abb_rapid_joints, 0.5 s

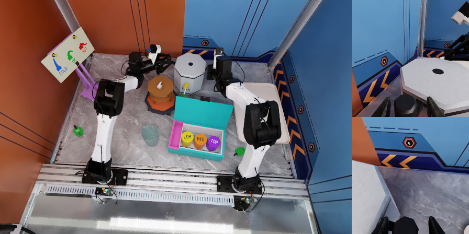R joints 15 111 79 1 8 4, 547 -177 173, 87 10 -49, 12 -99 0, 45. L joints -11 144 101 49 54 -6, 585 53 175, 42 -91 6, -91 -42 2, 44. Camera -141 -9 913, 46 1 -89, 6 -100 2
T_ROB_R: MoveAbsJ [15.3,111.0,79.2,1.1,7.6,4.3], vmax, fine, tool0;
T_ROB_R: g_MoveTo 45.0;
T_ROB_L: MoveAbsJ [-10.9,143.9,101.1,48.8,54.4,-6.3], vmax, fine, tool0;
T_ROB_L: g_MoveTo 44.4;

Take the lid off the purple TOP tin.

T_ROB_R: MoveAbsJ [15.6,105.2,80.6,-9.8,6.9,3.4], vmax, fine, tool0;
T_ROB_R: g_MoveTo 45.9;
T_ROB_L: MoveAbsJ [-9.5,138.3,97.2,47.0,56.4,-6.3], vmax, fine, tool0;
T_ROB_L: g_MoveTo 45.7;
